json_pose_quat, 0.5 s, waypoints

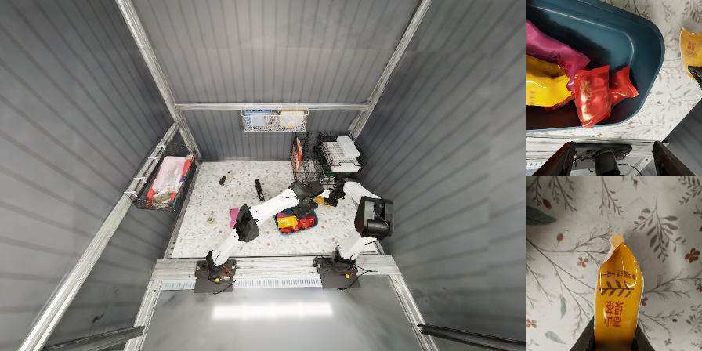R 337 -337 53, 15 11 -98, 89 -45 9, 19. L 223 -165 151, 5 -32 -94, 47 -83 31, 67. Camera -114 66 882, 63 -1 -78, -2 -100 0
{"right": {"position": [0.337, -0.337, 0.053], "rotation": [0.006, -0.845, -0.527, -0.095], "gripper": 0.019}, "left": {"position": [0.223, -0.165, 0.151], "rotation": [0.165, 0.956, 0.242, -0.017], "gripper": 0.067}}

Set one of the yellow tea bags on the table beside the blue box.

{"right": {"position": [0.333, -0.334, 0.045], "rotation": [0.012, -0.843, -0.530, -0.094], "gripper": 0.007}, "left": {"position": [0.217, -0.160, 0.141], "rotation": [0.144, 0.958, 0.248, -0.024], "gripper": 0.068}}
